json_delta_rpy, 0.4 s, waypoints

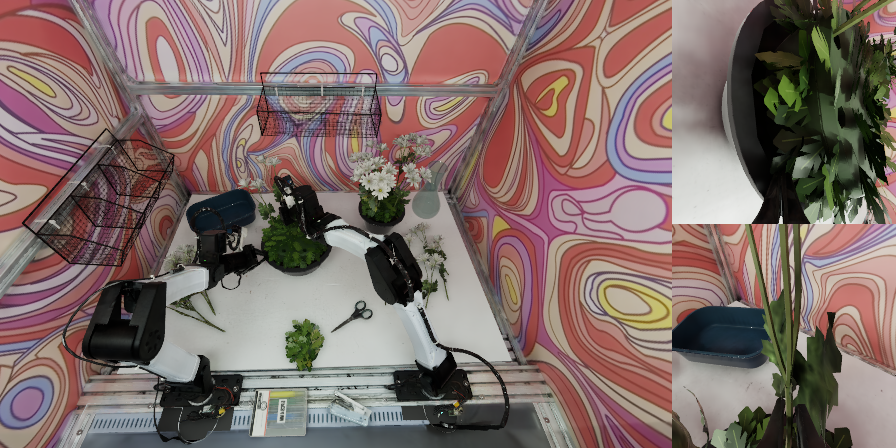R 515 119 179, 73 59 -34, 62 -79 -4, 5. L 364 175 90, 55 -64 -54, -5 -67 74, 4. Camera -145 -34 857, 64 -2 -77, -2 -100 1

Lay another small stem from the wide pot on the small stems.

{"right": {"position": {"x": -2.0, "y": -2.0, "z": 26.0}, "rotation": {"roll": 0.8, "pitch": -2.2, "yaw": 0.1}, "grip": 0.03}, "left": {"position": {"x": -12.3, "y": 3.6, "z": -19.7}, "rotation": {"roll": 1.5, "pitch": 5.5, "yaw": 1.2}, "grip": 0.03}}
